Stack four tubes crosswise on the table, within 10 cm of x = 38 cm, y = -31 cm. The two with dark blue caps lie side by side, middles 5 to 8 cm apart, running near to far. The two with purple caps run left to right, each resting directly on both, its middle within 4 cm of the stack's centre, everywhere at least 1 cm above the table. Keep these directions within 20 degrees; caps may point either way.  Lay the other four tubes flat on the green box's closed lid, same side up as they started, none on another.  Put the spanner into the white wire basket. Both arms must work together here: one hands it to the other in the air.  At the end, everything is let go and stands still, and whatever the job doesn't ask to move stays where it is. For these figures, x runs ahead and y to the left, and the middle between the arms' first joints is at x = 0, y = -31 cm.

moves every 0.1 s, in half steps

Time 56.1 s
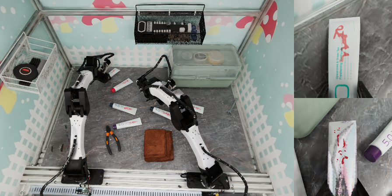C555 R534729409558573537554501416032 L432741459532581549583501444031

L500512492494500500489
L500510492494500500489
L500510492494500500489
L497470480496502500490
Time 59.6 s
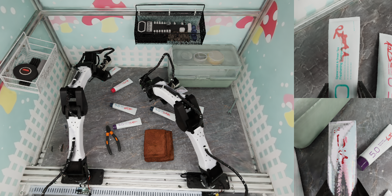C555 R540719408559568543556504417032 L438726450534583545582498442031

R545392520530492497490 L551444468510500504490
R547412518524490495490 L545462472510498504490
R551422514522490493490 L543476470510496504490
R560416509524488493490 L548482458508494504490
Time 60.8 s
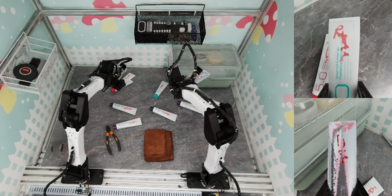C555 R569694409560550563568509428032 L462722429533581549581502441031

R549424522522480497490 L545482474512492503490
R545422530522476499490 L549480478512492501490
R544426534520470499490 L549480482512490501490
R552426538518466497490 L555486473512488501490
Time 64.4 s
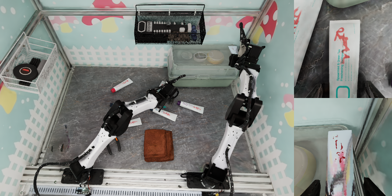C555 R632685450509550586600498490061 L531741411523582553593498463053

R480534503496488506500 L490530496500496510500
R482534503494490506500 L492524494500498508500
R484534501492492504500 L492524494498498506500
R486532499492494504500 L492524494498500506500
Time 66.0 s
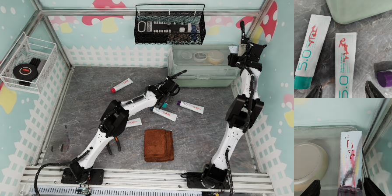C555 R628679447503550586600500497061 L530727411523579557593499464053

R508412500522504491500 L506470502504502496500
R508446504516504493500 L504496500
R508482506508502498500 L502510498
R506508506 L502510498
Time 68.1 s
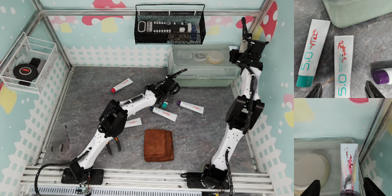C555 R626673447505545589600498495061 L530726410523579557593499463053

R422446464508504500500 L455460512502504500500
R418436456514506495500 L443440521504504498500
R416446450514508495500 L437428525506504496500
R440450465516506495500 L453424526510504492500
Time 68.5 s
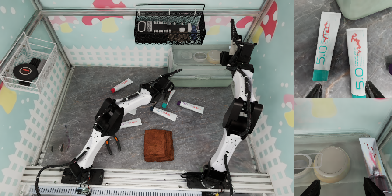C555 R611671442504545589600499496061 L521726412522581554592502461053

R444462469516508497500 L457434522510506492500
R444476467514510497500 L457446516508508494500
R434486457512510499500 L449452516506508496500
R442472465512508497500 L457450518506506496500
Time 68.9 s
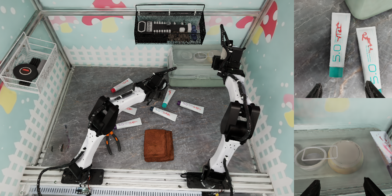C555 R600675438505544589600499495061 L514725413523581553591502458053

R442466467516508497500 L455446522508506494500
R444468465516512499500 L453444520508508494500
R438484457514514499500 L445448517508510494500
R448482464512510499500 L455448518508508494500
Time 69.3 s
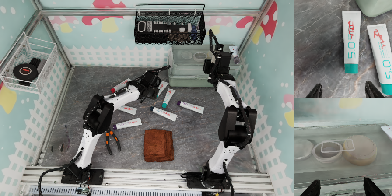C555 R588677434507542590600499493061 L506724415524582552589502455053

R450482466512512499500 L455450518508508494500
R450484466512514499500 L457450518508510494500
R444494459510516502500 L449454516508510496500
R450488464510512502500 L455454516508508496500
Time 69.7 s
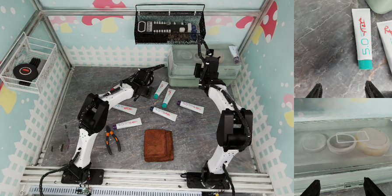C555 R577681430509542590600500491061 L499724418525582551588503452053

R454490466510512502496 L455454516508510496500
R456494466510516502500 L455454516508512494500
R448502460510516502500 L449458514506512496500
R454496464508514502500 L457456514508510494500
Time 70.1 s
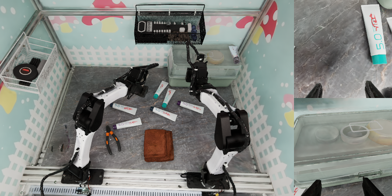C555 R567686426511542590599500488058 L491724420526583550586503449053

R458498466508514502500 L457456514508510494500
R460498466508518502500 L457458512508512494500
R452510462506518504500 L449460514506514496500
R460506468506516502500 L455460514508512496500
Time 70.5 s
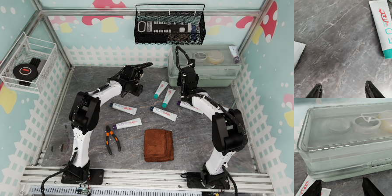C555 R556690422513541590599501485058 L484724422529583548584503445053

R463514470504518502500 L455462512506512496505
R465524470502520502500 L456464506506514496505
R456542468498520502500 L452464508506516494500
R463548472494516500500 L456464506506512496500
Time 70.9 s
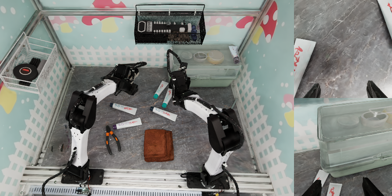C555 R546692419516539590598504481058 L476724424531583546581503441058

R467556472492518500500 L454466508504512496500
R469556469490520498500 L456468506504514496500
R460562468490522498500 L450470504502516496500
R465550472490518498500 L456470504504514496500
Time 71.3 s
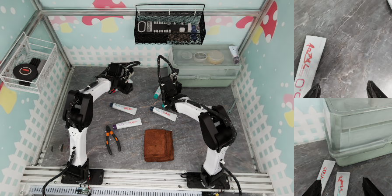C555 R537701416520544588597504476058 L469725426533583545578503437058

R465542476490518498500 L456474506502514496500
R467538478492520498500 L458476506502516496500
R457544476490522498500 L454480506502518494500
R467544474490518496500 L460480510502514494500
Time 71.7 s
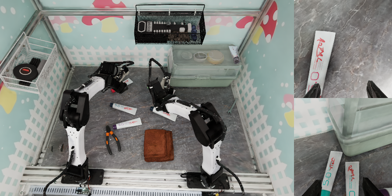C555 R527708414523547585595506471058 L461724428536583543574503433058

R471550469488518495500 L461488512500514496500
R473550471488520495500 L465498512500516496500
R467552474488522495500 L461506512498516496500
R471546473488518493500 L464510506496514496500
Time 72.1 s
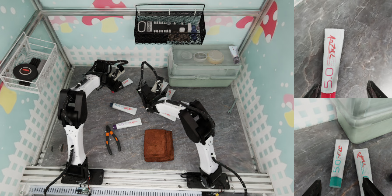C555 R518716412527552581593507465058 L455725431539582542570503429058

R487546475486516491500 L470512505496512496500
R501540482488516491500 L482508507498512494500
R505534488490516490500 L490508506498510494500
R505532488491514488500 L490506506498508494500
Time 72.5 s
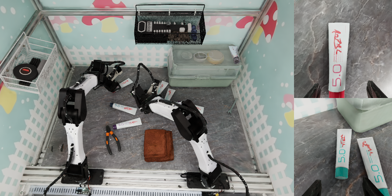C555 R514722411530556577591506460058 L451728432540583539567502426058

R505528484491510488500 L490504504498506494500
R507522484493508488500 L490500504498506494500
R509516486493508488500 L492498504498506494500
R508514490495508488500 L492498504498504494500
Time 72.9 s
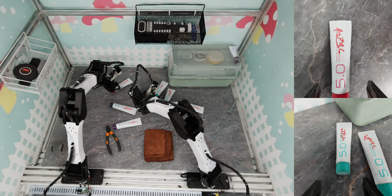C555 R513726411532558575590506457058 L450730433541583538566502425058

R506514490495506488500 L492500502498504494500
R507516488493506486500 L492500502498504494500
R511510485493504486500 L494496502498504494500
R513504487495504486500 L494494500498502494500
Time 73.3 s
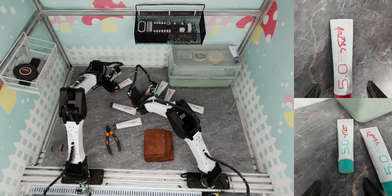C555 R511728411533559574590505456058 L449731434542583537565502424058

R515500487495504486500 L496492498
R515500487497504486500 L498492498
R513500487497502486500 L498492498
R515502487497502486500 L498492498
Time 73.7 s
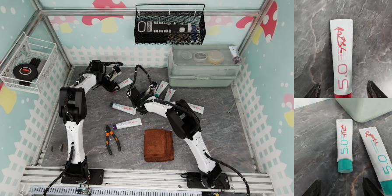C555 R512728410534559573590504456058 L449731434543582537564501423058

R514502489497502488500 L496492498
R512502491498502490500 L498494500
R508502496498502494500
R504502498
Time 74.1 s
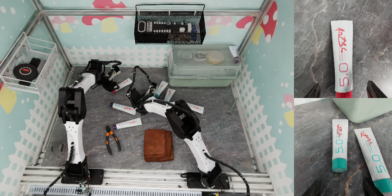C555 R513728409537558572589499455058 L449730434544582537564499424058

hold
R498496502
R496496504
R496496502
R496496502
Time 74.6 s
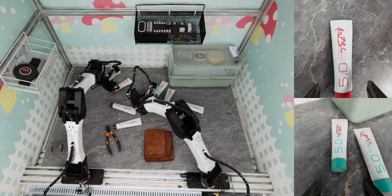C555 R513728409538558572589499455058 L449730434544582536564499423058

hold
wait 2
R503510520500502500500
R506520538500504500500
R520536553 L515522511
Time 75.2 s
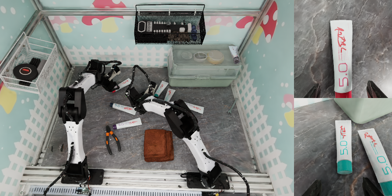C555 R512729412537558573589501454058 L449730434544582536564499423058

R535546554 L525538521
R538538546 L523540523
R528528545 L525534521
R512520539 L521520519
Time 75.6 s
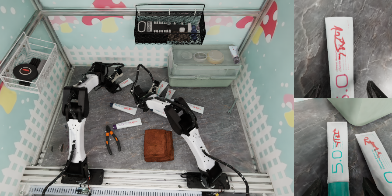C555 R518735418541557571587498451058 L452737436545583534563497422058

R508518538500496504500 L515508523504496502500
R505522532500496504500 L511508522504496502500
R509522530 L509510518
R509516522 L507508512
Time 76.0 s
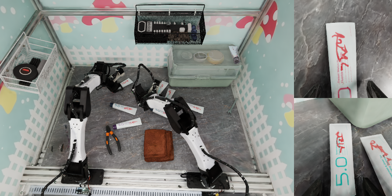C555 R519737422541557571587498451058 L454739438545582535563498422058

R507516518 L504510510
R503516516498496504500 L504512510
R503522514498496504500 L504514510
R505528514 L504518508
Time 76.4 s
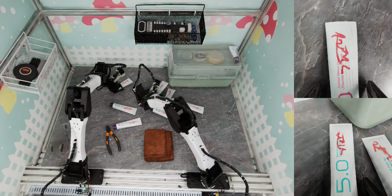C555 R519738423540557572588499452058 L454741438545582535563498422058

R505524512 L504516508
R506524510496496502500 L502512506
R506524506494496500500 L502510504
R506524504492496500500 L502510502
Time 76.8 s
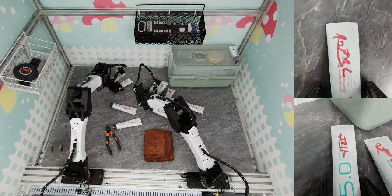C555 R519738424539556573588501452058 L455741439545582536563499422058

R506524502492498500500 L502510500
R506524502492498500500 L502510500
R508522500492498500500 L500510500
R508522498492498498500 L500510498
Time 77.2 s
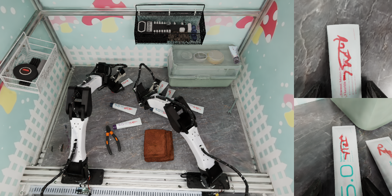C555 R519738425539556573588502452058 L455741440544582537564500423058

R508522496492498498500 L498508496
R508522494494498498500 L498508494
R506522494494498498500 L498508494
R506520492494500498500 L498508494
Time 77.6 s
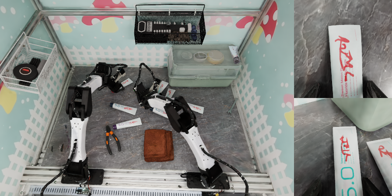C555 R519738426538556573588502453058 L455741440544582538564500423058

R506520492494500498500 L498508492
R508520492494500498500 L498508492
R508518492 L498508492
R506518492 L498508492
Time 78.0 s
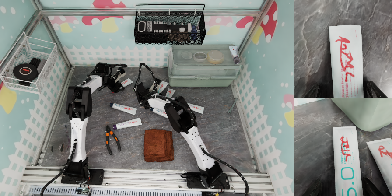C555 R519738426538556573588502453058 L455741440544581538564501423058

R506520492494500498500 L498508492
R508518492494500498463 L498508492496500500462
R506518492494500498463 L498508492496500500462
R504518490494500498481 L498508490496500500480
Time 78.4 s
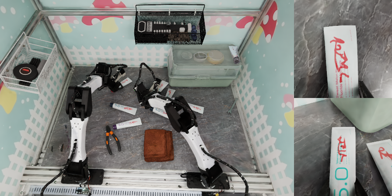C555 R520738426538556574588502453029 L455741441544581539564501423033

R501518488494500498492 L500506490496500500487
R501518488494500498492 L500506492496500500487
R501516488494500498492 L500506492496500502487
R493478472 L491466486
R482438455 L483426479
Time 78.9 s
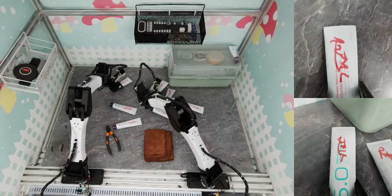C555 R520738426539556573588502452029 L455741440544582537564500423033

R484440457 L483428479
R488442465 L490430490
R487444481 L494434510512502499490
R487444489506500504490 L497436520516502497490
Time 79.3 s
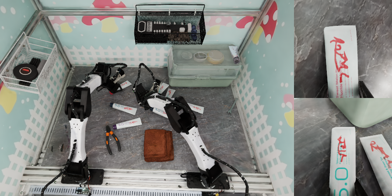C555 R520738422541559570587497452029 L454740435543585531565495424033

R488444491506498504490 L497434522518502497490
R486444493506498504490 L497434524518502497490
R486446497506498506490 L497438524518502497490
R484450505510498506490 L499442528518502497490
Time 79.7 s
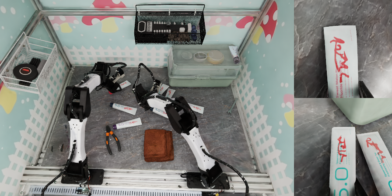C555 R520737419540561568588494453029 L453738434543585530564495424033

R486454511512500507490 L501452528518502497490
R491458516514502505490 L505466524514502497490
R495460520516504505490 L507478520510500498490
R497464520516504503490 L505488514506500498490
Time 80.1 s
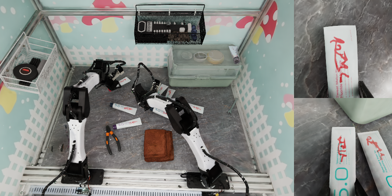C555 R519735419539562568589495454029 L453733437543583535564499423033

R497468518514504503490 L504494510
R499474516512504501490 L504498504
R501480514510502500490 L504502502
R500486510506502500490 L504504498
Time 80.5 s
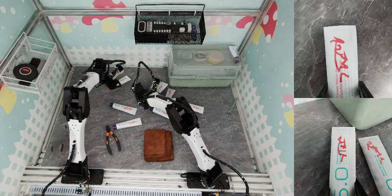C555 R518733420539559571588499453029 L453732438544582536564500423033

R500492506 L504504498
R502496504 L502504498
L502506498
R502504498 L500506498
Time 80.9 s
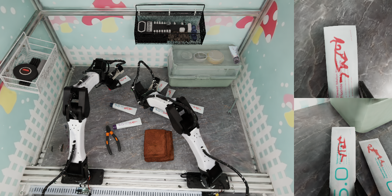C555 R518731421539558571588500453029 L453732438544582536564500423033

R502504498 L502506498
R502504498 L500506498
R502504498 L500506498
R500504498 L500506498
R500504498 L500506498
R502504498 L500506498
R500504498 L498506498
R503478484500500502490 L506494498
R505450472500502506490 L512482497498496500490
R508428460502504508490 L516470497
R516420451502504510490 L528466495500492500490
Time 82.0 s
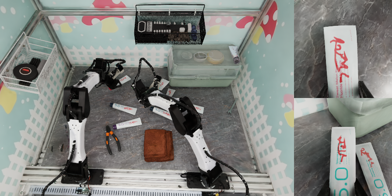C555 R519722418538558572587503452029 L454731438544582536565498424033

R521430443500502508490 L538464494500492502490
R529446439496502506490 L544464492502490504490
R526472453494502504490 L532466495502490504490
R528476453494502504490 L528470497504488504490
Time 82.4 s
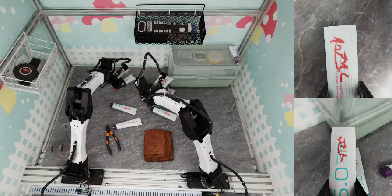C555 R523708412537557573587508450029 L462729436544582536567497426033

R534478450494500504490 L526474499504486504490
R541470442494500504490 L530480499504486506490
R532474454496500506490 L526484497504488506490
R534470462498498506490 L528486495504488506490
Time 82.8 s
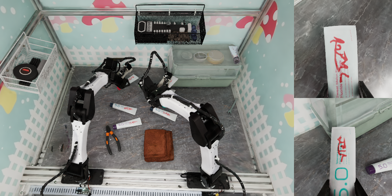C555 R529700405536557574586510450029 L468728435542582538570497428033

R542476462496496504490 L528486497504486504490
R552478458492496504490 L530486499504486504490
R543482468494496504490 L524484501506488504490
R547480480494494502490 L526486499506488504490
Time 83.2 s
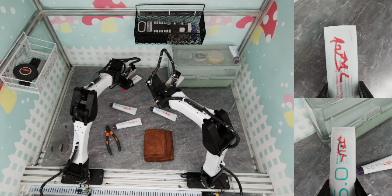C555 R536691399534556575586514451029 L474728434541583539572497431033

R555488485492490500490 L528488499504486506490
R566488489490490500490 L532488499504484506490
R550492496494490500490 L526486501504486504490
R544488506496486502490 L528486503506486504490
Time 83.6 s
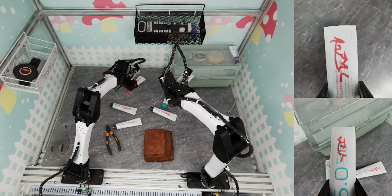C555 R548684398534557575586514451029 L480729432539583540575497434033

R547492514494484500490 L526486507506484504490
R555492519494482500490 L530488509508484504490
R545494520496484502490 L528488509508486504490
R539494524498480502490 L531488511508486504490
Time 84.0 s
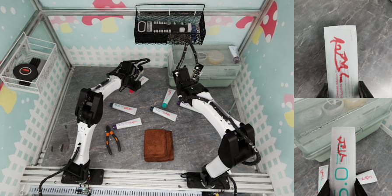C555 R559680399532557575587513453029 L486728431537583542578497437033

R540494532498476502490 L531490511506484504490
R546494540498474502490 L535494512506484506490
R538496534498478502490 L528504509504486506490
R532492541500476502490 L528518505500486508490
